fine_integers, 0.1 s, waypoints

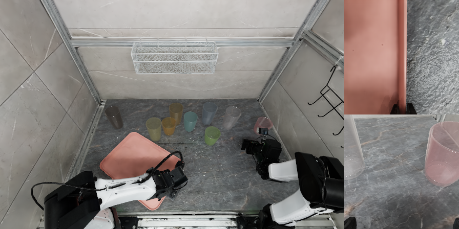R 380 -377 68, 88 -16 -44, -16 -99 3, 92. L 155 68 30, 25 -17 -95, -56 -83 0, 6. Camera -46 64 800, 64 0 -77, 0 -100 0
38044,-37732,6809,25707,-1880,15943,9240,15538,6800,2995,28862,-8871,4480,606

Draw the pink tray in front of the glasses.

39027,-42735,6809,25512,-1334,16511,9240,16528,3796,2995,29782,-6564,4699,0
